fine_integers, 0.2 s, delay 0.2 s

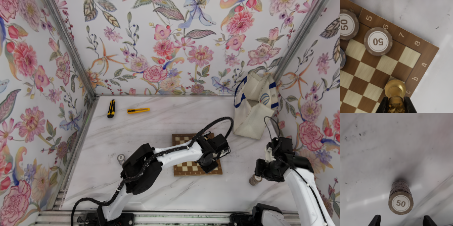R 184 -347 115, 27 -8 -96, -29 -96 0, 50. L 237 -119 65, 14 -24 -96, -87 -49 -1, 19. Camera -123 54 888, 64 1 -77, 1 -100 0
18364,-34741,11487,30362,-4517,4317,4953,23652,-11925,6532,25774,-15042,3699,1909

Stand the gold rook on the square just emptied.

18362,-34749,11487,30350,-4523,4317,4863,23792,-11966,6173,25757,-15030,3739,724
